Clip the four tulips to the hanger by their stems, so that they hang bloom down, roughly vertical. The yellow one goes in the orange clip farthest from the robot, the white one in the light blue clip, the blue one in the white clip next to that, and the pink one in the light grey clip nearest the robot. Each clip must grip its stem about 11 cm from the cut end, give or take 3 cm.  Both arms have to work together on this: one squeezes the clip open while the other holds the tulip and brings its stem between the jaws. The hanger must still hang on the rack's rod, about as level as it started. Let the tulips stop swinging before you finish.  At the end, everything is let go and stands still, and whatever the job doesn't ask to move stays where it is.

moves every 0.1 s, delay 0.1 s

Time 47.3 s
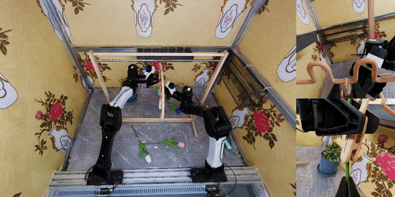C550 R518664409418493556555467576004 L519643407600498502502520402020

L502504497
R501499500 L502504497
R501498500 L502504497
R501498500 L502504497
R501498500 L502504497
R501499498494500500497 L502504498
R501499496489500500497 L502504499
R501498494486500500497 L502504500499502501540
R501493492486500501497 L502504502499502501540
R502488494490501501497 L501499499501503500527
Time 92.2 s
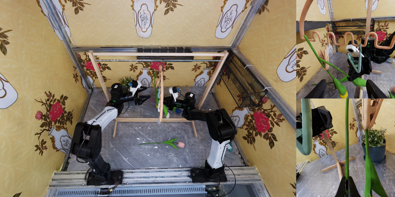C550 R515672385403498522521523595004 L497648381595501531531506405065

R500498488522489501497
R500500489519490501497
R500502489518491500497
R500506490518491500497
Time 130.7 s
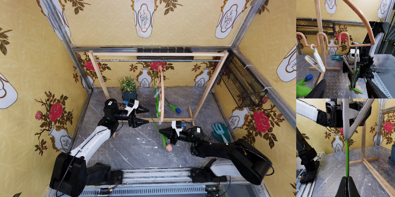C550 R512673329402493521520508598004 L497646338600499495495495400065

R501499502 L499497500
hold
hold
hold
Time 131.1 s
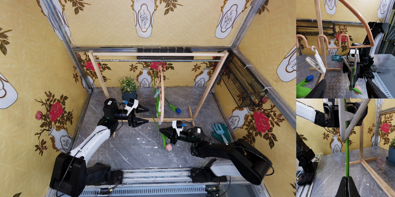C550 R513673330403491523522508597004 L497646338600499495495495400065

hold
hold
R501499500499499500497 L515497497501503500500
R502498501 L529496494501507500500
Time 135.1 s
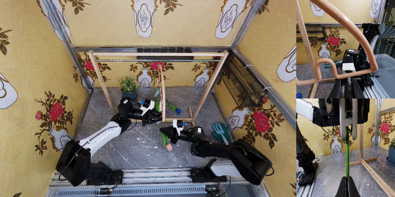C550 R513672330403491522522509597004 L516643333599498483483499401018

L500504498498502501500
L500504498498502501500
L500504498
L500504498
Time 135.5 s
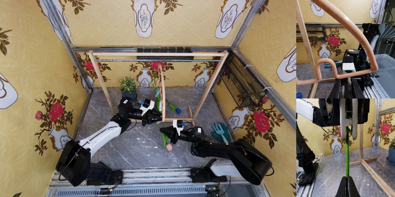C550 R513672330403491522522509597004 L516643333599498483483499401018

L500504498
L500504498
L501504498
L501504498
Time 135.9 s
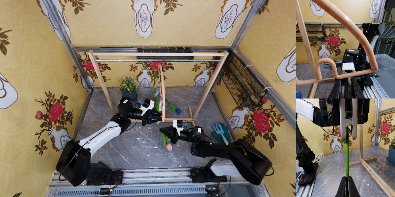C550 R513672330403491522522509597004 L515643333599498483483498401018

L501504498
L501504499
L501503499
L501503499
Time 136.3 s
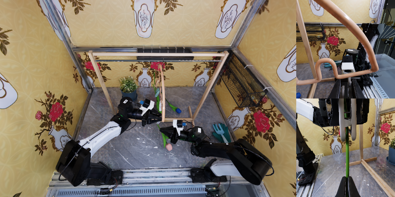C550 R513672330403491522522509597004 L515643333598498482482498402018

L501503500
L501502500
L501502500
L501502500
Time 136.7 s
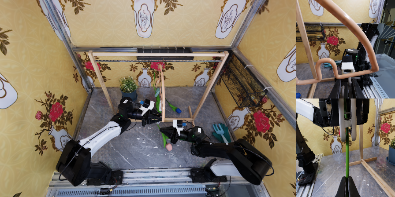C550 R513672330403491522522509597004 L515643333598498482482498402018

L501502500
L501502500
L501502500
L501502500
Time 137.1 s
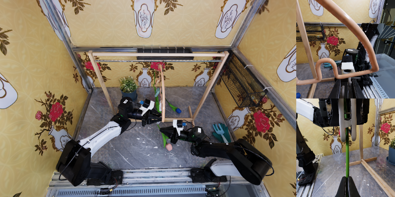C550 R513672330403491522522509597004 L515644333598498482482498402018

L501502500
L501502500
L501502500
L501502500
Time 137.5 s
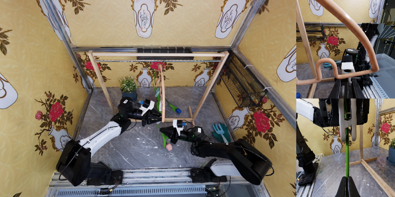C550 R513672330403491522522509597004 L515644333598498482482498402018

L501502500
L501502500
hold
L501502500
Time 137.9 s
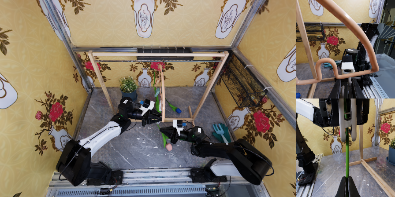C550 R513672330403491522522509597004 L515644333598498482482498402018

L501502500
L501502500
L501502500
L501502500
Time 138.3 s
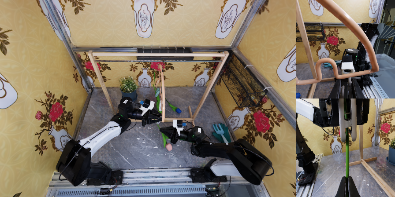C550 R513672330403491522522509597004 L515644333598498482482498402018

L501502500
L501502500
hold
hold
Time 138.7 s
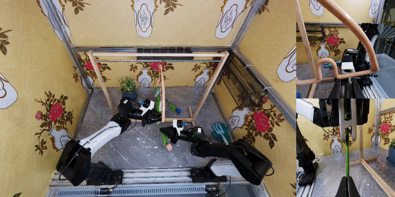C550 R513672330403491522522509597004 L515644333598498482482498402018

hold
hold
hold
hold
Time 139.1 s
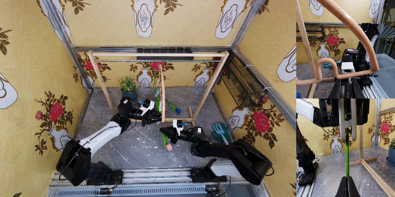C550 R513672330403491522522509597004 L515644333598498482482498402018

hold
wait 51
R500500502 L499500500499500497500
R499500505 L499499500498500493500
R499501504 L498498501497500490500
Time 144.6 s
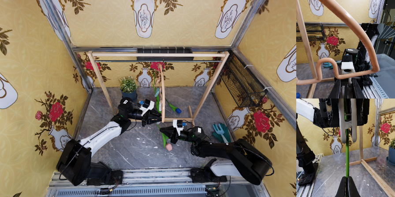C550 R513672331403491523522509597004 L515644333598497482482498402018

R499501503 L497497502496499488500
R499498500 L496495502495499488500
R499496500 L496494502495499488500
R499491500 L497495502495499492500
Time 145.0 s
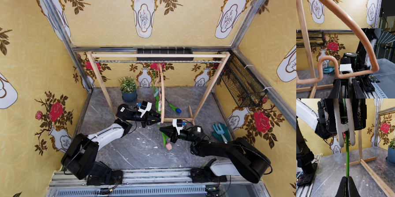C550 R513672332403491523522509597004 L515644333597485482482500402019

R500489500 L498495502496500495500
R500490499 L498497501496500498500
R500494499497500499497 L498498501
R500498500495500498497 L499499501
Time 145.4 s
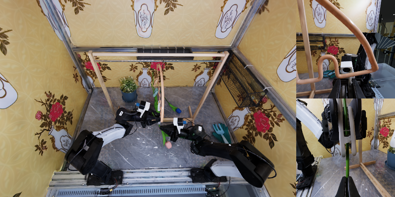C550 R513667332403489523522507597004 L515643333596480482482498402019

R499497499493500499497
R499497500494500499497
R499497499493500500497
R499497500492500500497
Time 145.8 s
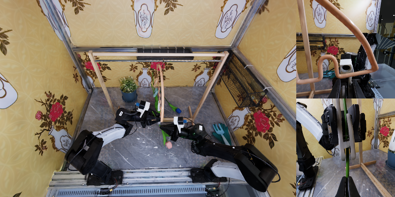C550 R513666332403490523522510597004 L515643333596480483482498402019

R499498500493500500497
R500498501494501500497
R500500501496501499497
R500501500497501499497
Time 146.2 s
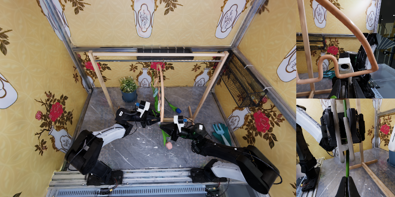C550 R513665332403490523521514597004 L515643333596480483482498402019

hold
hold
hold
hold
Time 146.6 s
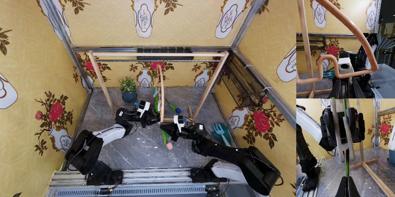C550 R513665331403491523522515597004 L515643333596480483482498402019

hold
hold
hold
hold
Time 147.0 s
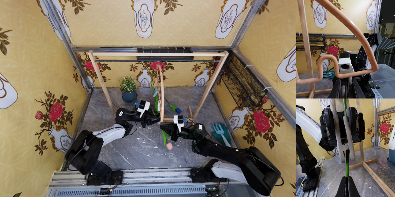C550 R513665331403491523522515596004 L515643333596479483482498402019

hold
hold
hold
hold
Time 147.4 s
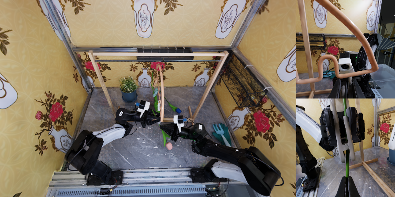C550 R513665331403491524522516596004 L515643333596479483482497402019

hold
hold
hold
hold
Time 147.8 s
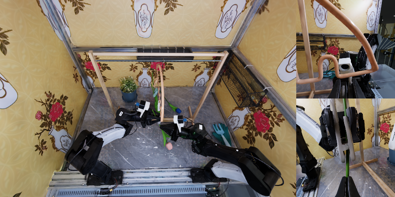C550 R513665331403491524522516596004 L515643333596479483482497402019

hold
hold
hold
hold
hold
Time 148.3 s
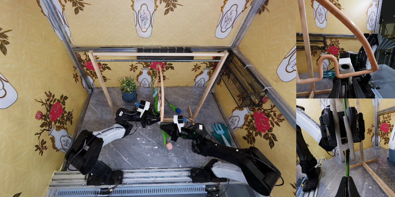C550 R513665331403491524522516596004 L515643333596479483483497402019

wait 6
R500499500
R501499500
R501499499498500501497 L499500501
R500499498496500501497
R500498497495500501497 L500500503500500500540
R500498497495500501497 L500501505500500500540
R500498498497500501497 L499496505503500498529
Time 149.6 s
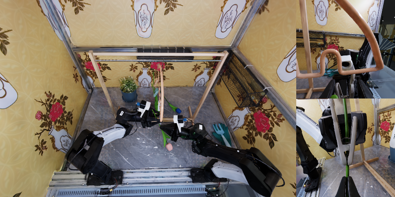C550 R513665331403492525523520595004 L515647333597483482480490402047

R499498497 L497479508510496493508
R499497495 L485471512514493493500
R499497494502498501497 L475469515516490495500
R499496494502497501497 L467467516517489497500
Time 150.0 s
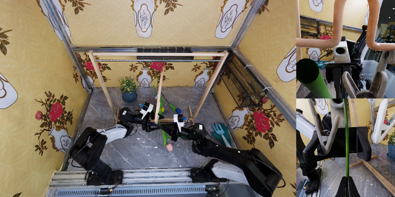C550 R513666332404493527525523594004 L514654333597489477475479405065

R499496494503498501497 L464465514519488498500
R499497495503498501497 L474466510519490496500
R499497496502498501497 L478470510518491497500
R500498497 L481473512517491497500
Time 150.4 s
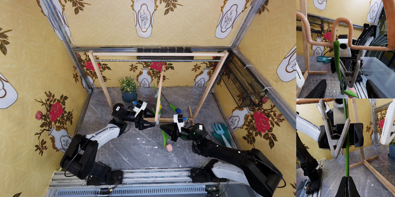C550 R513665331404492526524523594004 L506653334598495479478479405065

R500499498 L480470513519490496500
L483466512521490495500
L485464512522490495500
L486463513522490495500
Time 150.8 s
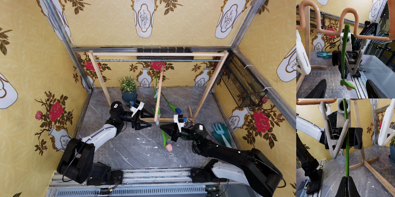C550 R513664331404491525523522595004 L502654335598498480480476405065

L487462514523490495500
L487462514523490495500
R500502500 L487463514523490496500
L490464513523490495500
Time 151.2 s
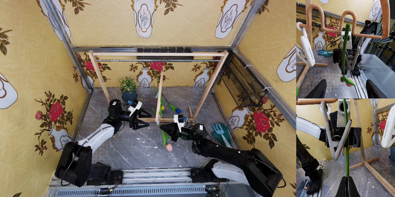C550 R513664331404491525523522595004 L499654335598500481482475405065

L493464512523490495500
L495465512523491494500
L495464512524491494500
L495464513524491494500
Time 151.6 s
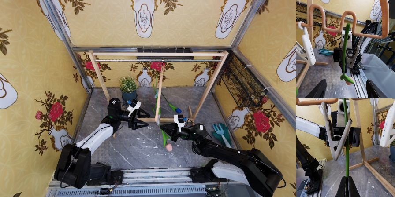C550 R513664331404491525523522595004 L498654335598501482483474405065

L495464513524491494500
L497467511522491495500
L499476509517493496500
L500488507511495497500
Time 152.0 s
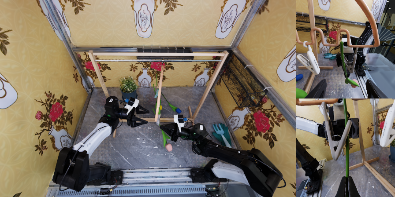C550 R513664331404491525523522595004 L497646337599499486486491401065

L500496506505497498500
L500500504
L500503502
L500505501496500501500
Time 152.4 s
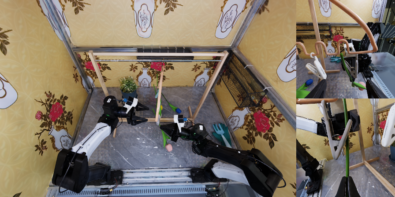C550 R513664331404491525523522595004 L497643338599498489489500401065

L500506501495500501500
L500506501495500501500
L500506501496500501500
L500505500497500501500
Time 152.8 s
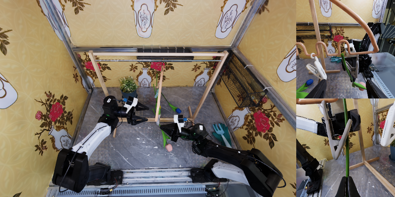C550 R513664331404491525523522595004 L497643338599498489489499401065

L500504500
L500503499
hold
hold
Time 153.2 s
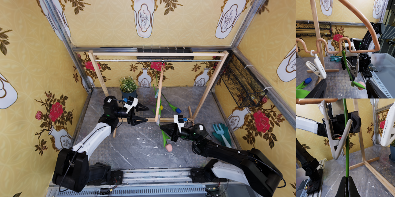C550 R513664331404491525523522595004 L497645339599498489489496401065

hold
hold
hold
hold
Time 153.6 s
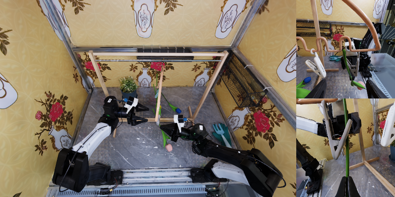C550 R513664331404491525523522595004 L497645339599499489489495401065

hold
hold
hold
hold
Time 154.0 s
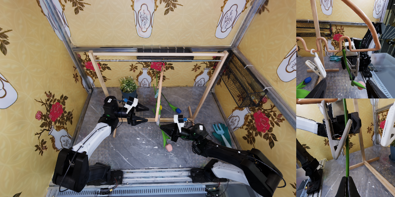C550 R513664331404491525523522595004 L497645339599499489489496401065

hold
hold
hold
hold
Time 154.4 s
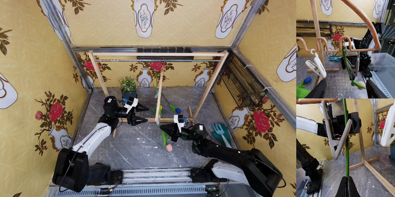C550 R513664331404491525523522595004 L497645339599499489489496401065

hold
hold
hold
hold
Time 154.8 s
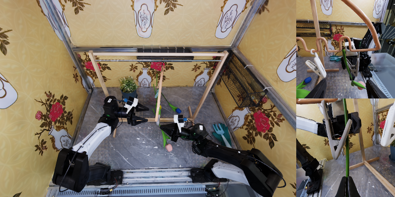C550 R513664331404491525523522595004 L497645339599499489489496401065

hold
hold
hold
hold
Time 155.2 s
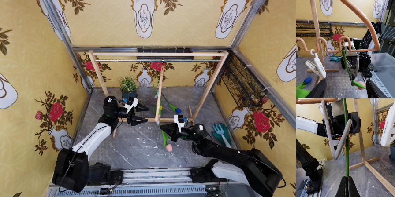C550 R513664331404491525523522595004 L497645338599499489489496401065

hold
hold
hold
hold
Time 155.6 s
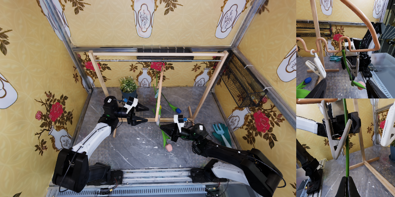C550 R513664331404491525523522595004 L497645338599499489489496401065

hold
hold
hold
hold
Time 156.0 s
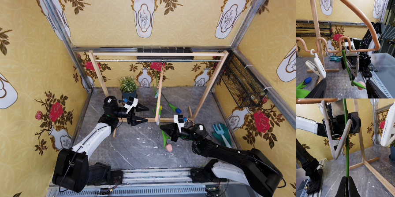C550 R513664331404491525523522595004 L497645338599499489489496401065

hold
hold
hold
hold
hold
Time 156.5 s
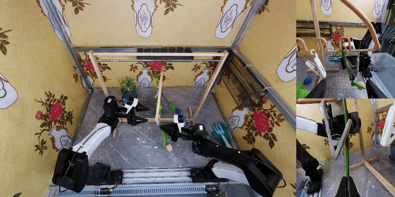C550 R513664331404491525523522595004 L497645338599499489489496401065

hold
hold
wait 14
R496501501 L496499501499498500500
R492503502501501500497 L491499503499496500500
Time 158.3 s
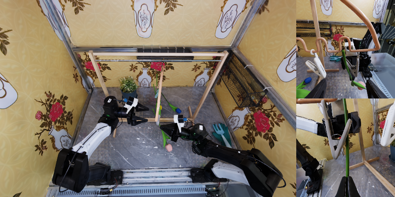C550 R513665331403492525522522595004 L496645338599499489489496401065

R490504502503502500497 L487499504498494500500
R490501504505505501497 L486501505497493500500
R494500503508507502497 L491502504496495500500
R497501503508509502497 L495503503496497500500
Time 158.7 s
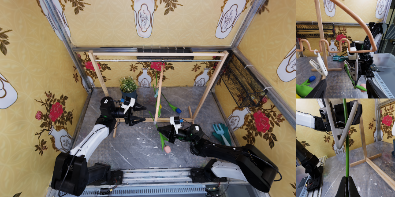C550 R509669330403495524523522595004 L493644339600498495495497400065

R500502503508509502497 L498503502497499500500
R501498504507508502497 L498502502
R502496505507507502497 L499502502
R501495504507507503497 L499502502
